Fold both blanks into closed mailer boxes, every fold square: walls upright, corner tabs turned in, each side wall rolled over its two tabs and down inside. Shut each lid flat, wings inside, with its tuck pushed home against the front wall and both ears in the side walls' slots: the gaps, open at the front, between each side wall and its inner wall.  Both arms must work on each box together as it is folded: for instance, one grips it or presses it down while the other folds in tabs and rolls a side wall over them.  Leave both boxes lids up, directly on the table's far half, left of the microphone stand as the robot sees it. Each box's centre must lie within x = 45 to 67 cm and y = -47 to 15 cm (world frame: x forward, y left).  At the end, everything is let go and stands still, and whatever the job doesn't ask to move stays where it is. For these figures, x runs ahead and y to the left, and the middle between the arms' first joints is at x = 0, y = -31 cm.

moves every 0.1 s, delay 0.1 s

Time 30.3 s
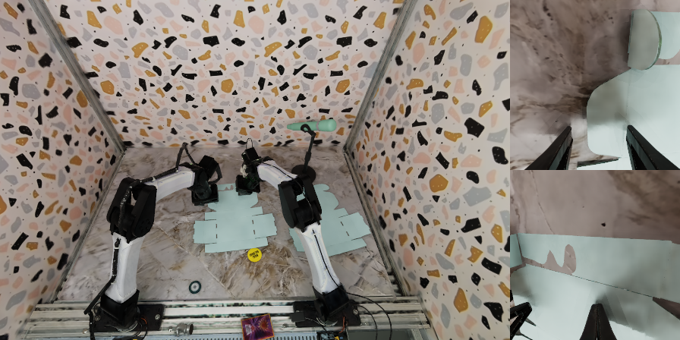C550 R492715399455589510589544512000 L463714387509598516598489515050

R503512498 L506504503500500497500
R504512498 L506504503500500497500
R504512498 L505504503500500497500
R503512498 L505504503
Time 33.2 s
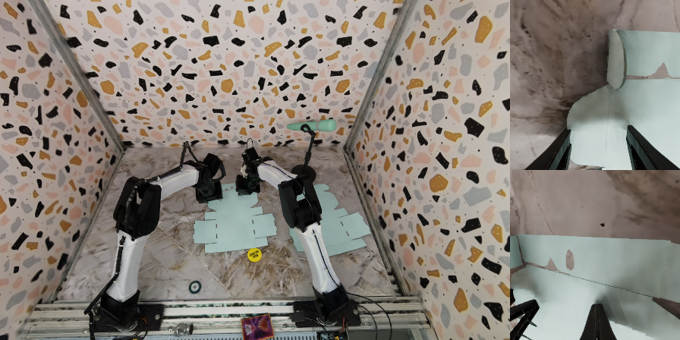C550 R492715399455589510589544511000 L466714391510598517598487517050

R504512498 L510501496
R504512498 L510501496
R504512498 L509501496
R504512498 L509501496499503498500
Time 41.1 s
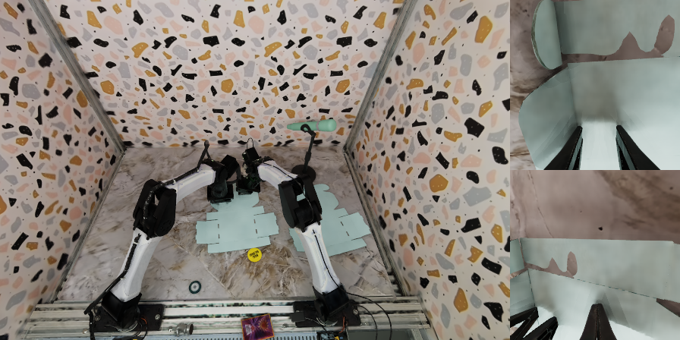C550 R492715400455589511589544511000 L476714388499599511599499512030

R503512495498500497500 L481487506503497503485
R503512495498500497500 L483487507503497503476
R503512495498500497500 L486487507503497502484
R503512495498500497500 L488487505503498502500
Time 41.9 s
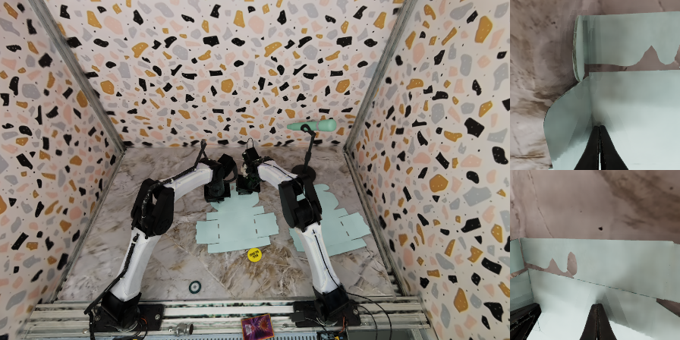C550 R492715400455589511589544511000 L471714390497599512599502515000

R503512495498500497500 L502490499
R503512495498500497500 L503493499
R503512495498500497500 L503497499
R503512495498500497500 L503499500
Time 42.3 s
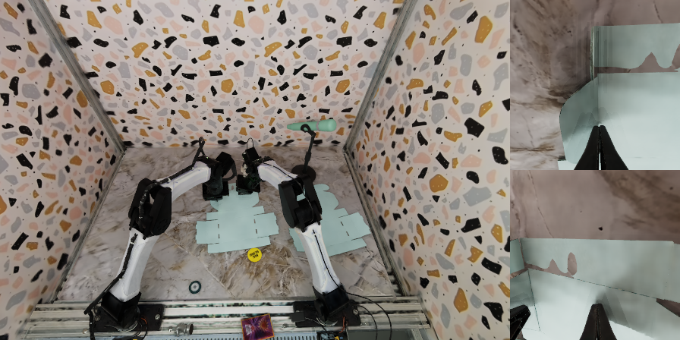C550 R492715400455589511589544511000 L470711390496599513599502515000

R503512495498500497500 L503500501
R503512495498500497500 L503499501
R503512495498500497500 L503500501
R503512495498500497500 L502501501
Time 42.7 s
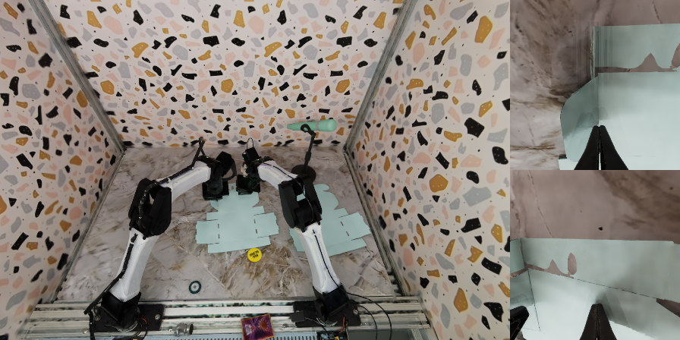C550 R492715400455589511589544511000 L470711390496599514599502515000

R503512495498500497500 L502501500
R503512495498500497500 L501502500
R503512495498500497500 L501502500
R503512495499500497500 L501502500
R502512495498500497500 L500502500
R503512495498500497500 L500502499
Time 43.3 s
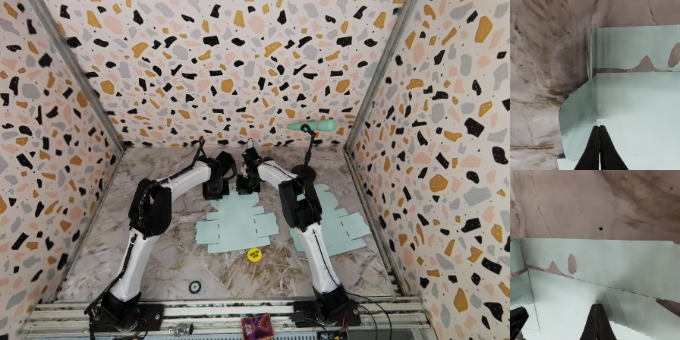C550 R492715400455588512589544511000 L471711390496599514599501515000

R503512495498500497500 L500503499
R503512495498500497500 L500503499
R503512495498500497500 L497492497500500496521
R502512495498500497500 L493482496501499492521
R503512495498500497500 L490482495501498487531
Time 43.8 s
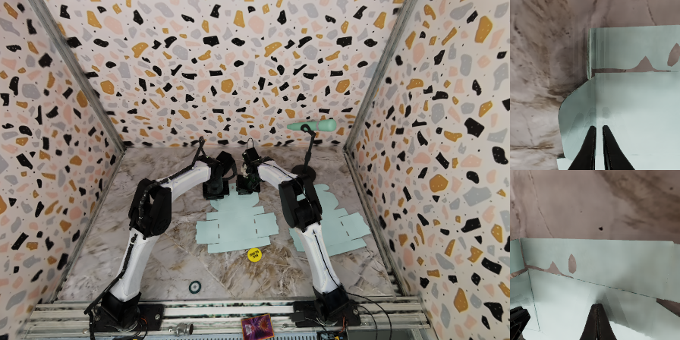C550 R492715400455588512589544511000 L471711389498599513599500515020

R503512495498500497500 L488481499503498483517
R503512495498500497500 L488491503505499484515
R503512495498500497500 L490502504504500485507
R503512495498500497500 L498517504504502490500
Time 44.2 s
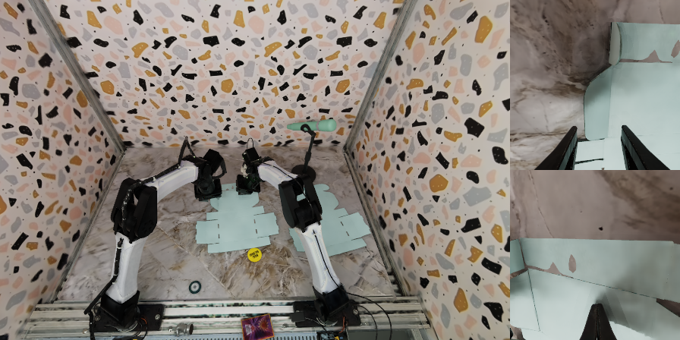C550 R492715400455588512589544511000 L465707387509599515597488520043

R503512495498500497500 L504526505503503492500
R503512495498500497500 L508516506504503495500
R503512495498500497500 L511504508503502496500
R503512495498500497500 L514500507502502497500
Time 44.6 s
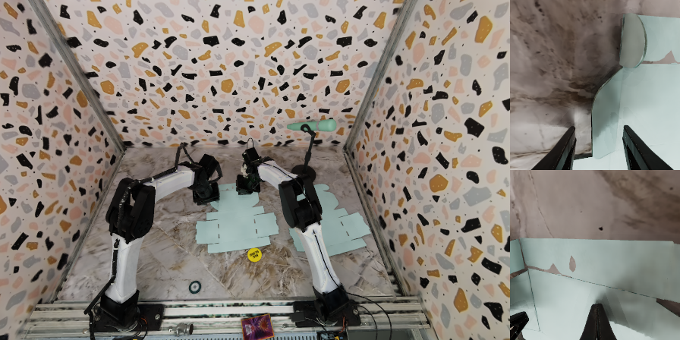C550 R492715400455588512589544511000 L465712388513598516597483519043

R503512495498500497500 L516499506501502498500
R503512495498500497500 L518499504
R503512495498500497500 L517502501
R503512495498500497500 L511507499496500503495
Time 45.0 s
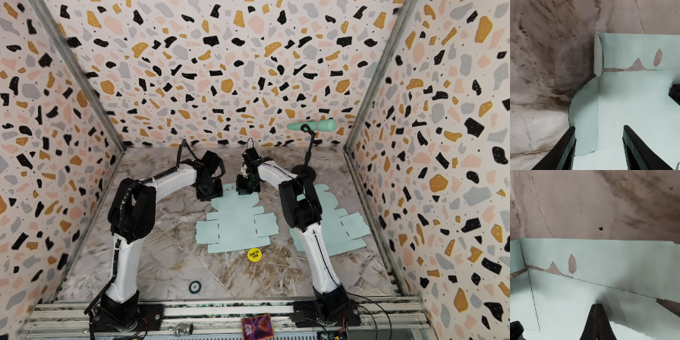C550 R492715400455588512589544511000 L471707390516597520597481516043

R503512495498500497500 L507509499496499506495
R503512495498500497500 L505511499495499508495
R503512495498500497500 L503511498495499511500
R503512495498500497500 L500512497495499512500
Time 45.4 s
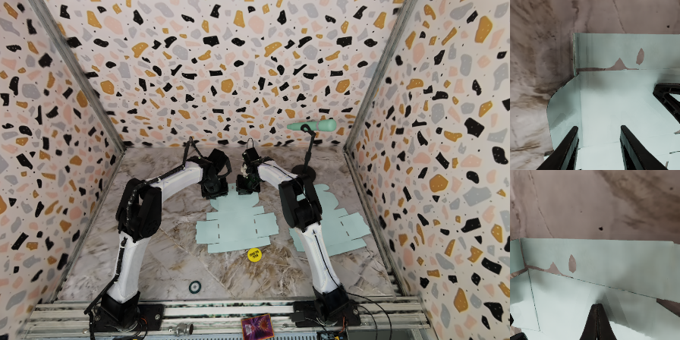C550 R492715400455588512589544511000 L475707391512598518597485516037

R503512495498500497500 L497514496495499513500
R503512495498500497500 L495515495495499513495
R503512495498500497500 L494515496495499514495
R503512495498500497500 L490515496496499511491
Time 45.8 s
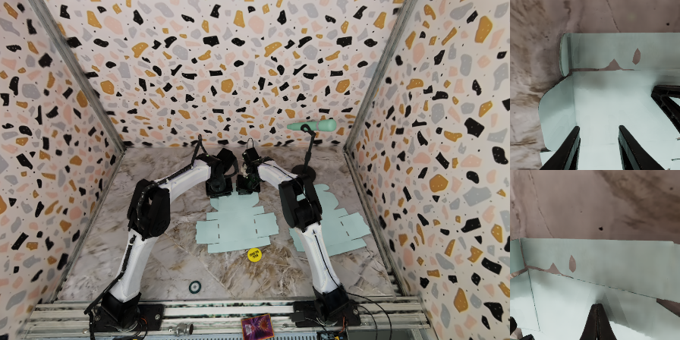C550 R492715400455588512589544511000 L477707391503599517598494516033

R503512495498500497500 L486514495496499508494
R503512495498500497500 L483514495497499506500
R503512495498500497500 L484514495497499504494
R503512495498500497500 L483513495498500504494
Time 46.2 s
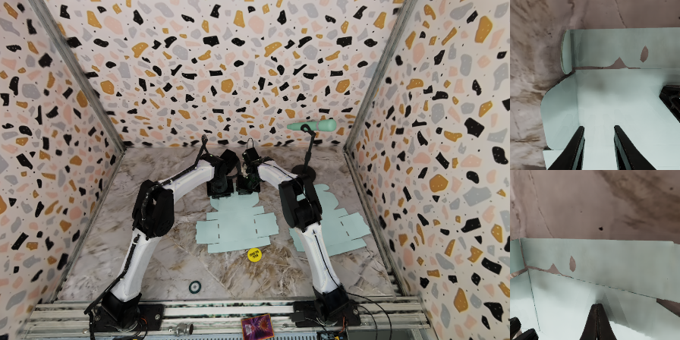C550 R492715400455588512589544511000 L475709389498599514599500516024

R503512495498500497500 L484508499
R503512495498500497500 L486503502501500501489
R503512495498500497500 L490497505502500500489
R503512495498500497500 L492494505503500500484
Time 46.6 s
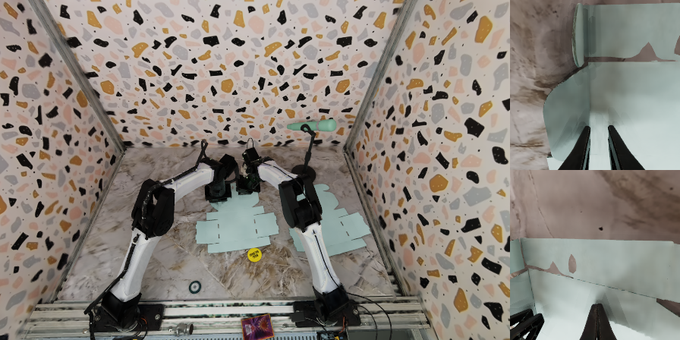C550 R492715400455588512589544511000 L472713388496599511599502517011

R503512495498500497500 L493493504503500500490
R503512495498500497500 L494493503
R503512495498500497500 L494493503
R503512495498500497500 L493494503
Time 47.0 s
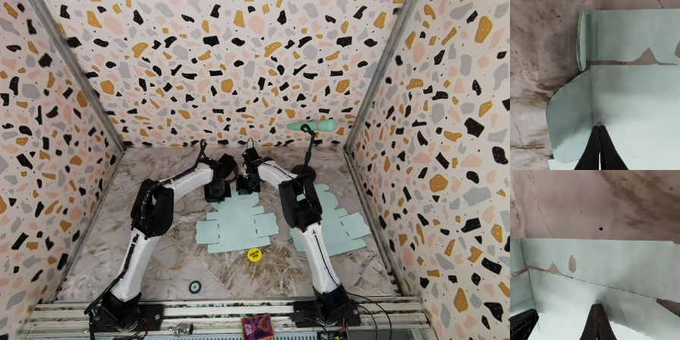C550 R492715400455588512589544511000 L472713388496599512599502517000

R503512495498500497500 L493494503
R503512495498500497500 L494495503
R503512495498500497500 L496497502
R503512495498500497500 L498499501
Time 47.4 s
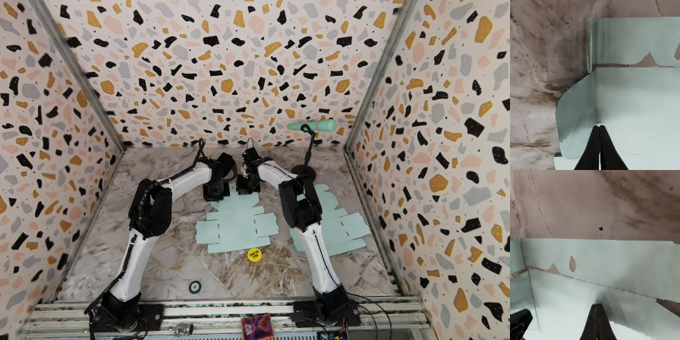C550 R492715400455588512589544511000 L471711389496599514598501517000

R503512495498500497500
R503512495498500497500
R503512495498500497500
R503512495498500497500
R503512495498500497500
R503512495498500497500
R503512495498500497500
R503512495498500497500
R503512495498500497500 L498491499500500496521
R503512495498500497500 L496480499501500492521
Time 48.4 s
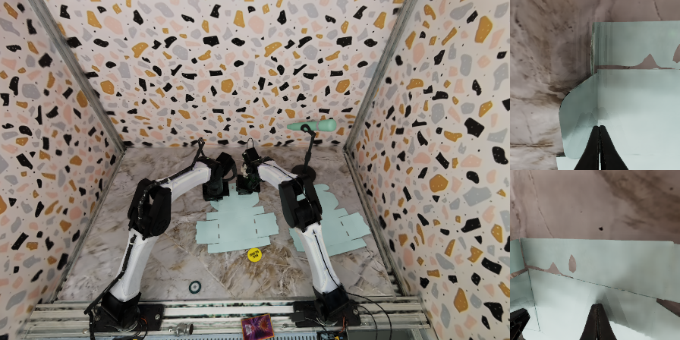C550 R492715400455588512589544511000 L471711389496599514599502517006

R503512495498500497500 L493480498502500487531
R503512495498500497500 L493482501503500483517
R503512495498500497500 L495494501503501483515
R503512495498500497500 L499504503503502485507
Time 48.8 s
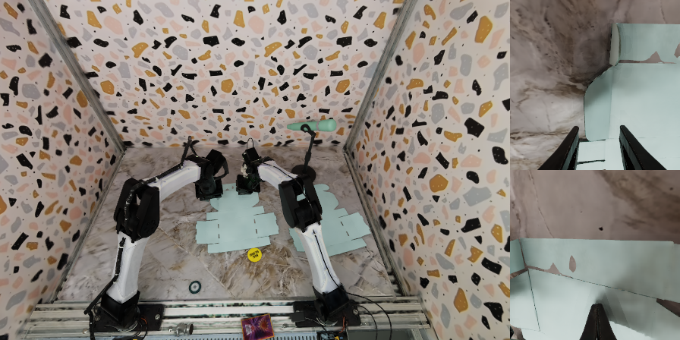C550 R492715400455588512589544511000 L465706387506599515598491519040

R503512495498500497500 L505507503502502488500
R503512495498500497500 L510507505502503491500
R503512495498500497500 L512504506503502493500
R503512495498500497500 L510505505503502494500
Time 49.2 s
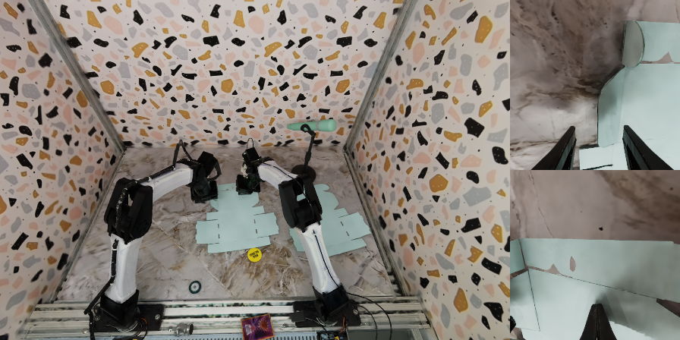C550 R492715400455588512589544511000 L464709388512598516597485518043

R503512495498500497500 L508508503501501496500
R503512495498500497500 L507507503501501496500
R503512495498500497500 L507506504501501496500
R503512495498500497500 L507506502500501496500
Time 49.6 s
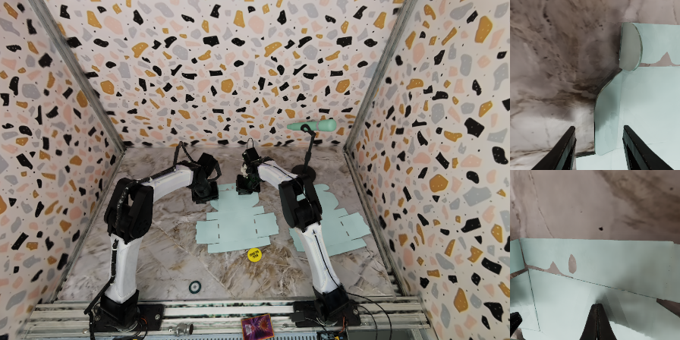C550 R492715400455588512589544511000 L464711388513598517597484518043

R503512495498500497500 L506505501500501497500
R503512495498500497500 L506504501500501497500
R503512495498500497500 L505505501499501497500
R503512495498500497500 L505504501499501497500
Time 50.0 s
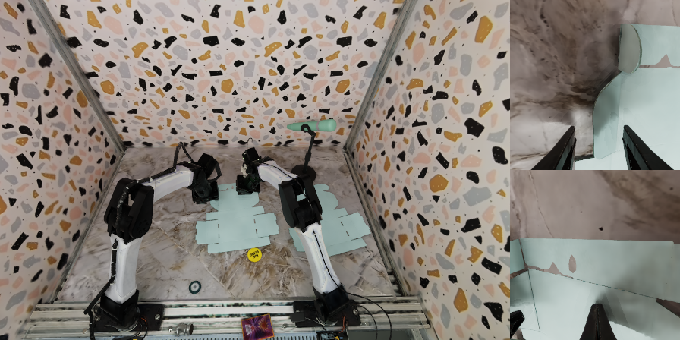C550 R492715400455588512589544511000 L464711388513597518597483518043

R503512495498500497500 L505504501
R503512495498500497500 L504504501
R503512495498500497500 L503504501
R503512495498500497500 L502504501
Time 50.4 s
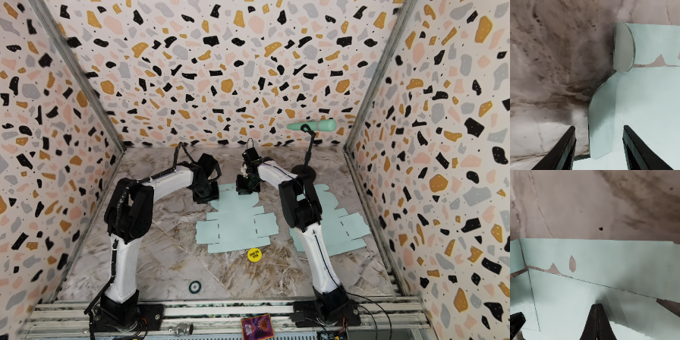C550 R492715400455588512589544511000 L466711388516597518597481517043

R503512495498500497500 L500504500
R503512495498500497500 L500504500
R503512495498500497500 L499504500
R503512495498500497500 L500504500
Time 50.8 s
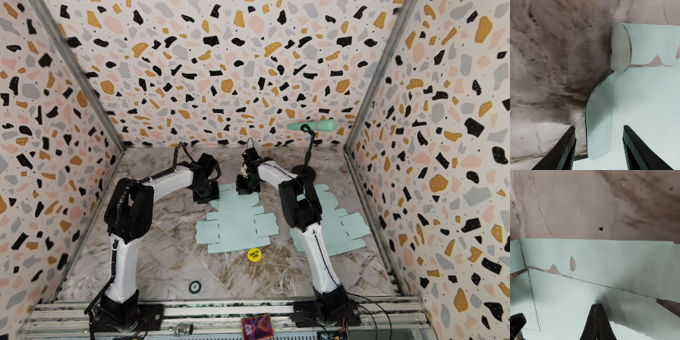C550 R492715400455588512589544511000 L466711388517597517597480517043

R503512495498500497500 L500503500
R503512495498500497500
R503512495498500497500
R503512495498500497500
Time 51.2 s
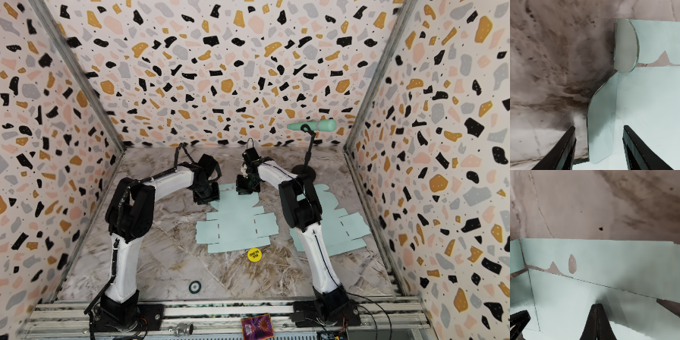C550 R492715400455588512589544511000 L466712388516597517597481517043

R503512495498500497500
R503512495498500497500
R503512495498500497500
R503512495498500497500
R503512495498500497500
R503512495498500497500 L506499502
R503512495498500497500 L511500503
R503512495498500497500 L511500502
R503512495498500497500 L510500499
R503512495498500497500 L511500497
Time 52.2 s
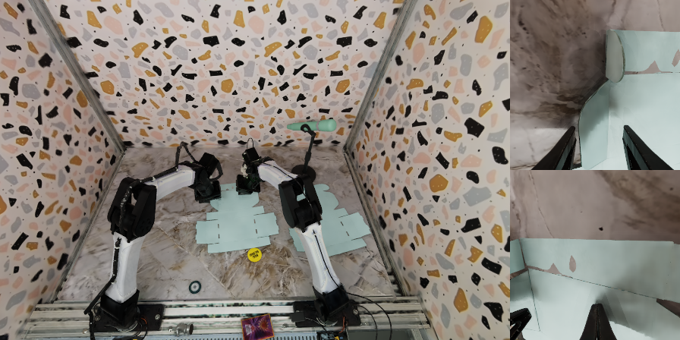C550 R492715400455588512589544511000 L468712390517597518597480517043

R503512495498500497500 L511498498
R503512495498500497500 L510497497
R503512495498500497500 L509497496
R503512495498500497500 L508499496498499504496
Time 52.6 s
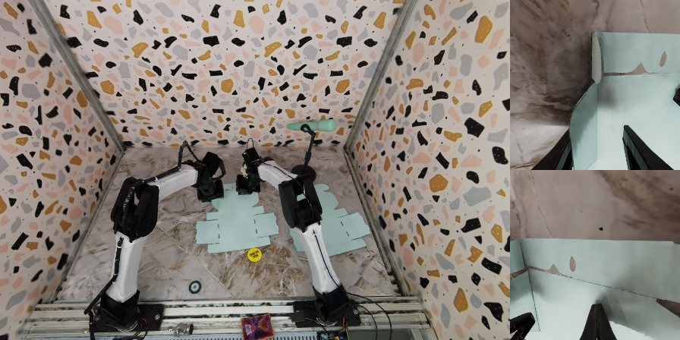C550 R492715400455588512589544511000 L470711391518597518596479516043

R503512495498500497500 L507501496497499507500
R503512495498500497500 L506503495497499510500
R503512495498500497500 L504503493496499512500
R503512495498500497500 L499503492496499510500
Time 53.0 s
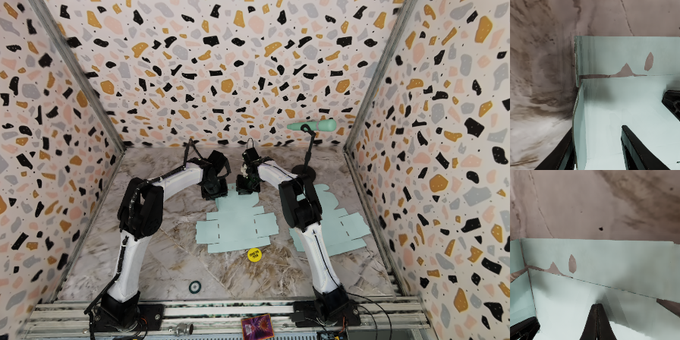C550 R492715400455588512589544511000 L474710392513598518597484516040

R503512495498500497500 L496502492497499507500
R503512495498500497500 L493503492497498505500
R503512495498500497500 L495502493498498504500
R503512495498500497500 L496502494498499504500
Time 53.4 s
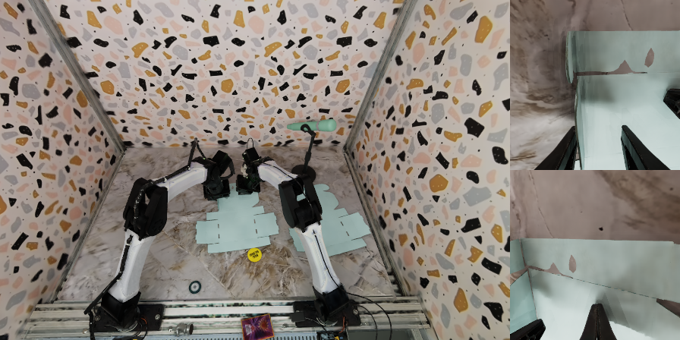C550 R492715400455588512589544511000 L474710391509598516598488516040

R503512495498500497500 L496502495499499503500
R503512495498500497500 L497501496
R503512495498500497500 L499501497
R503512495498500497500 L499501497
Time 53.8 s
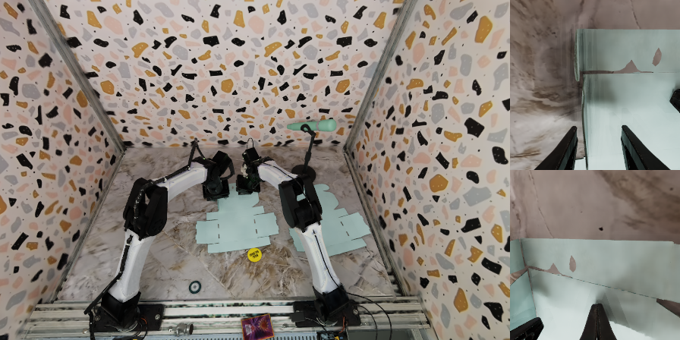C550 R492715400455588512589544511000 L473711391507598516598490517040

R503512495498500497500 L500501497
R503512495498500497500 L500501497
R503512495498500497500 L500501497
R503512495498500497500
